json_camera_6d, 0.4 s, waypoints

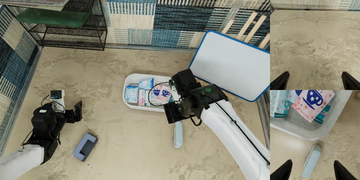R 168 88 674, -2 27 96, 96 -27 10, 78. L -287 56 753, 7 -56 83, 100 6 -4, 93. Camera 762, -1 -42 -91
{"right": {"position": [0.168, 0.088, 0.674], "rotation": [-0.285, -0.923, 0.258, 0.958, -0.269, 0.098], "gripper": 0.078}, "left": {"position": [-0.287, 0.056, 0.753], "rotation": [0.030, -0.827, -0.561, 0.997, 0.064, -0.042], "gripper": 0.093}}

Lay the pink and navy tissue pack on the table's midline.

{"right": {"position": [0.148, 0.027, 0.702], "rotation": [-0.765, -0.628, 0.143, 0.636, -0.702, 0.320], "gripper": 0.093}, "left": {"position": [-0.287, 0.055, 0.753], "rotation": [0.030, -0.827, -0.561, 0.997, 0.064, -0.042], "gripper": 0.093}}
